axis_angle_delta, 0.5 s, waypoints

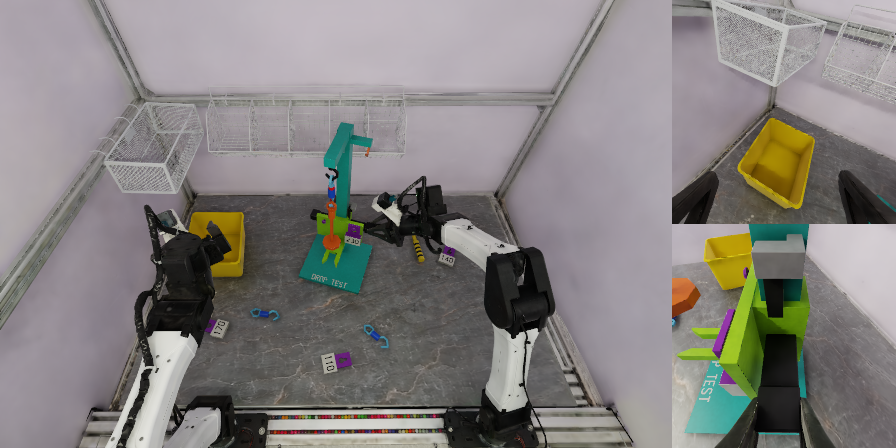R 477 -61 151, 28 85 -45, 95 -31 0, 28. L 332 368 305, 88 39 -27, 44 -88 16, 93. Camera -102 56 877, 63 -1 -77, -1 -100 1

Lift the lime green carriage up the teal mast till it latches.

right position: -0.2 0.1 3.2; rotation: 0.73 -0.68 0.05 2.5; gripper: 1.6
left position: 0.0 0.0 0.0
